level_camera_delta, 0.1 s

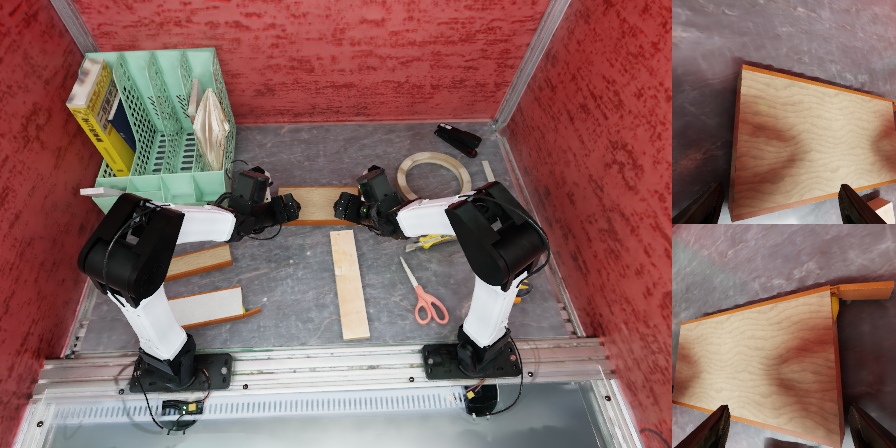R 47 799 546, -40 72 57, 88 48 1, 76. L -126 799 542, 37 72 59, 88 -47 3, 76. Camera 848, 1 85 53, 100 -1 0

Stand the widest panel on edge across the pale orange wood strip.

R500512498502501500500 L500511499502500500499
